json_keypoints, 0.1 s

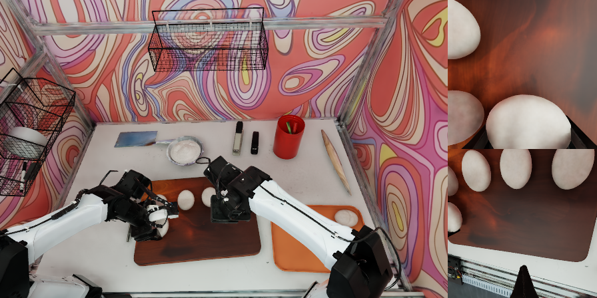R 217 -60 156, 13 26 -96, 11 -96 -25, 0. L 221 157 59, 9 -31 -95, -97 -23 -2, 67. Camera -100 -99 854, 63 5 -78, 4 -100 -4
{"right": {"points": [201.3, -91.3, 271.1, 215.4, -50.2, 158.9, 217.7, -69.5, 153.9]}, "left": {"points": [210.6, 194.7, 172.1, 178.9, 147.5, 57.9, 263.4, 167.2, 59.2]}}

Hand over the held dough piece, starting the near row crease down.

{"right": {"points": [199.1, -91.3, 259.2, 208.0, -57.6, 143.9, 209.8, -77.2, 140.0]}, "left": {"points": [205.8, 196.1, 165.9, 190.7, 152.2, 52.9, 234.9, 162.5, 52.1]}}
